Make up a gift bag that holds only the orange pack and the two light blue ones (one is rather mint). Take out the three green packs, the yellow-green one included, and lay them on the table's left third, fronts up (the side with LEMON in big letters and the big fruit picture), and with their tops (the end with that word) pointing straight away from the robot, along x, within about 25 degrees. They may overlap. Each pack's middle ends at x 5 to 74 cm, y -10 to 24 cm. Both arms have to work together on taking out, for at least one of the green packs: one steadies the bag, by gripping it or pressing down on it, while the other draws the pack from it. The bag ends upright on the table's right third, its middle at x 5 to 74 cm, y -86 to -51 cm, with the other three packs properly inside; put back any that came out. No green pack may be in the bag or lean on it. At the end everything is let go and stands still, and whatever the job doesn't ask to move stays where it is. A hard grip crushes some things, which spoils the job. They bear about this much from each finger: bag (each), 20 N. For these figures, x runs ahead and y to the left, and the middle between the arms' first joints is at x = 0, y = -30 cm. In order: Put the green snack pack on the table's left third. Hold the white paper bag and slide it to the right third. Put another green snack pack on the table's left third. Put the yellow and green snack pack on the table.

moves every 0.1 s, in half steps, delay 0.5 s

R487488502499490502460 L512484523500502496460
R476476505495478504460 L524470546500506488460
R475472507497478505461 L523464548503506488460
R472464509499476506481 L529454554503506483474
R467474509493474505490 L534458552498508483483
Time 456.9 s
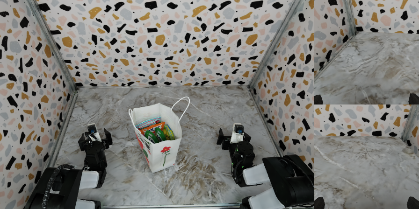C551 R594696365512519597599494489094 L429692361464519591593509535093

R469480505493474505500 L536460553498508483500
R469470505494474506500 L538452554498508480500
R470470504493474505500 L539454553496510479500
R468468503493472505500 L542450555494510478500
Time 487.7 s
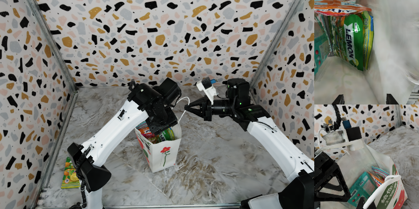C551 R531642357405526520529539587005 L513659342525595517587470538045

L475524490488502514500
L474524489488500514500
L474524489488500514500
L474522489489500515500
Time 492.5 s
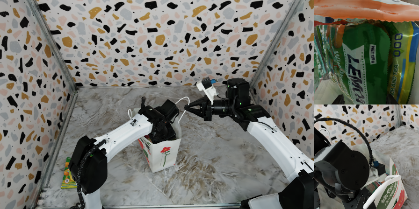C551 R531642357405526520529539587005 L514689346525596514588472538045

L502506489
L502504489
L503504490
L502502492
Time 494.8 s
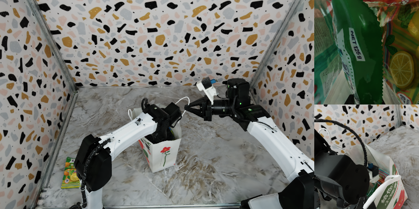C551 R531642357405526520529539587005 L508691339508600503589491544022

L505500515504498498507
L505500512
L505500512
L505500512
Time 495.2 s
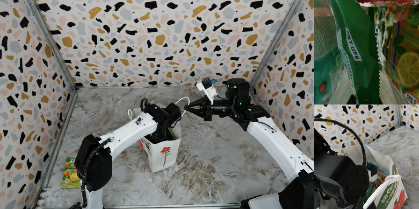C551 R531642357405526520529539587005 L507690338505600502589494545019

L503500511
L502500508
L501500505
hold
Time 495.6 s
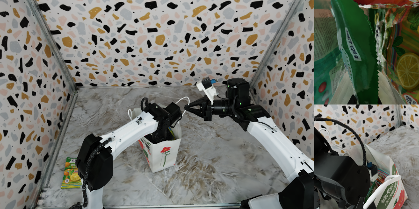C551 R531642357405526520529539587005 L507690339505600502589495546018

hold
hold
L499468506503494495500
L497436510504486493500
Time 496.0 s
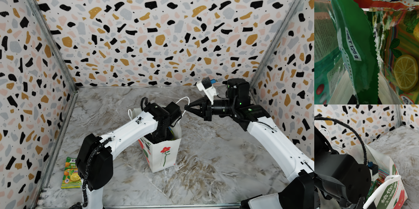C551 R531642357405526520529539587005 L508690340506600503589493546018

L498396511506478490500
L498364503509472489500
L478352483505474487507
L451360465501478491500
L440366456505486487500
L500500500500500500507
L500500500500500500500
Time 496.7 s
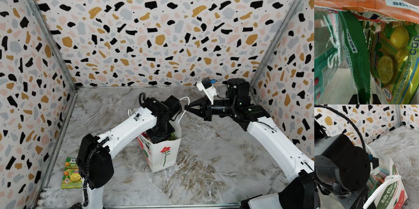C551 R531642357405525520529539587005 L511678346515598511583482552016

L504520498495502504500
L494502487495500504507
L487484479
L486482476
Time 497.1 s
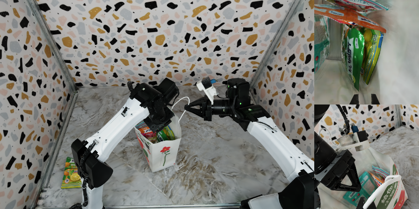C551 R531642357405525520529539587005 L509660348522595521576469557013

L485482475496502502508
L485482475
L486484476
L487486479
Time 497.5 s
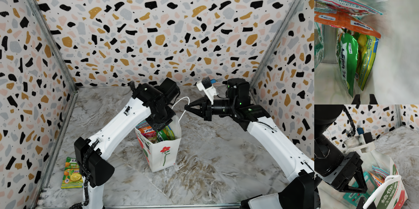C551 R531642357405525520529539587005 L512665351521596520576471558009

L491486483
L495486488
L499492495
hold
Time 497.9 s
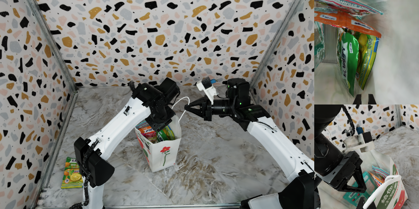C551 R531642357405525520529539587005 L511665350521596519576472558008

hold
L502504501
L502504501
L499496474495516501538
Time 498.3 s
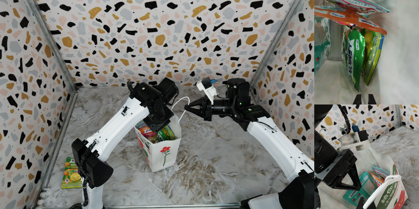C551 R531642357405525520529539587005 L509663348520596519577473558008

L494486446491530504538
L498502436486540504520
L502518437487544502500
L509548461488534500500
L514574483491524499500
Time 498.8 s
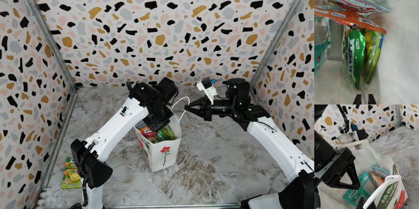C551 R531642357405525520529539587005 L509663348520596519577473558025

L526578503501512498500
L530574513508506498500
L521564508508504498500
L516556509508502498500
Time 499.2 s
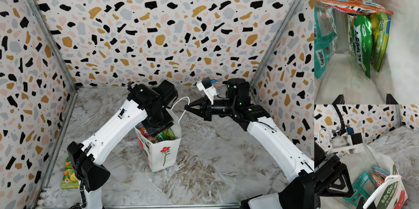C551 R531642357405525520529539587005 L508664340521597510586477545045

L508542507
L506534506
L508528507
L504532505
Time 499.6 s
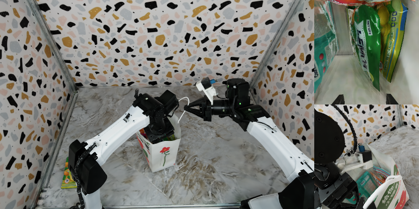C551 R530642357405525519528539588005 L511675340521597509588477541045

L502524504
L502520504
L501518503
L497522501
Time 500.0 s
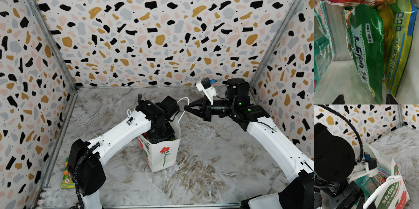C551 R530642356405525519528539588005 L512681340521597509588477541045

L497522501
L497524501
L497520501
L497514501
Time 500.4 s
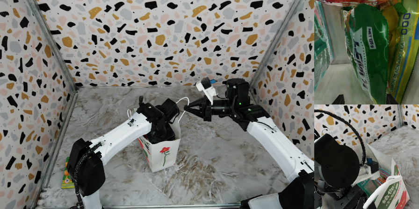C551 R530642357405525519528539588005 L512685340522597509588476541045

L497508501
L497506501
L496506500
L496506500
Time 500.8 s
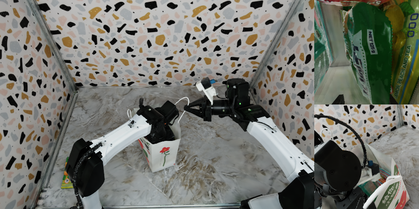C551 R530642357405525519528539588005 L512687340522597509588476541045

L496506500
L496504500
L498504499
hold
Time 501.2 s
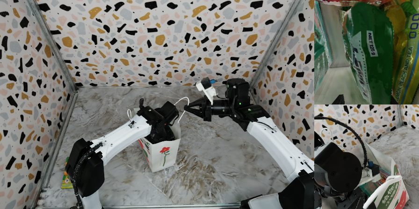C551 R530642357405525519528539588005 L512688340522597510588476541045

hold
hold
L496504502496502507495
L493508505492502514495
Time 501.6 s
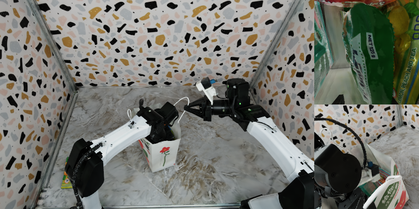C551 R530642357405525520529539588005 L511688340521597510588476541045

L493508505492502514494
L492514507491500520494
L485522503487500522494
L486522504488500521494
L488518500491502516494
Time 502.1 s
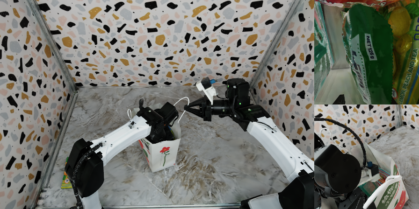C551 R530642357405525520529539588005 L511688340520597510588477541041

L492514498494502510494
L494510499493502508494
L497510501494500506494
L499510502494500506494
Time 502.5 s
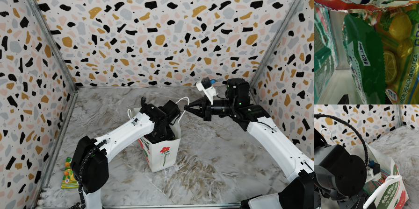C551 R530642357405525520529539587005 L510689342514599508590484541033

L499510502495500504494
L497508501498500503494
L498502499499500502494
L501502498500500500494
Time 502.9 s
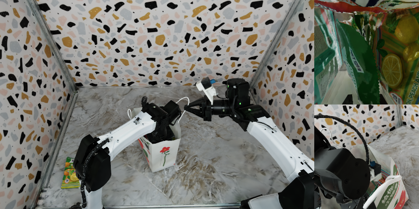C551 R530642357405525520529539587005 L510689341511599506590487541025

L504502500499500497495
L505502503
L506502501
L506502501
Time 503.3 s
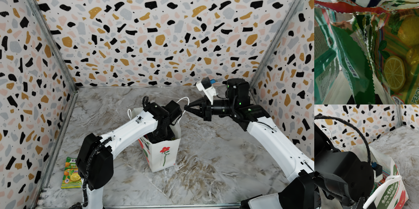C551 R530642357405526520529539587005 L509690341509599505591490541018

L507502500
L506500501
L506502501
L504502500
L504502500
L504502500
L503502502
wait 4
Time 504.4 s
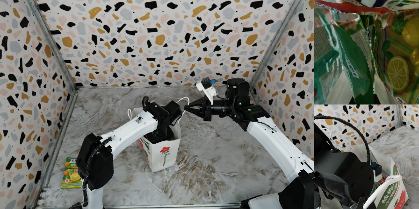C551 R530642357405526520529539587005 L509690341508600505591491541015

L496468500504498498495
L492438502507496495507
L495396504508494493500
L499358506512492491500
